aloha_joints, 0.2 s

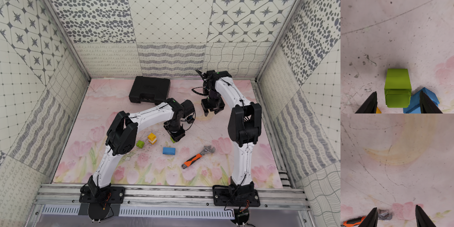R joints 13 121 110 -81 1 0, 391 -216 107, -4 -2 -100, 22 -98 1, 52. L joints -50 129 109 -71 -1 7, 283 -23 46, -2 1 -100, -83 -55 1, 57. Camera -160 -33 898, 57 3 -82, 2 -100 -2
[-0.867, 2.260, 1.910, -1.238, -0.022, 0.121, 0.61, 0.226, 2.110, 1.922, -1.412, 0.015, -0.004, 0.55]

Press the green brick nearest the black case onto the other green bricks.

[-0.867, 2.270, 1.897, -1.210, -0.029, 0.126, 0.62, 0.226, 2.110, 1.922, -1.412, 0.015, -0.004, 0.56]
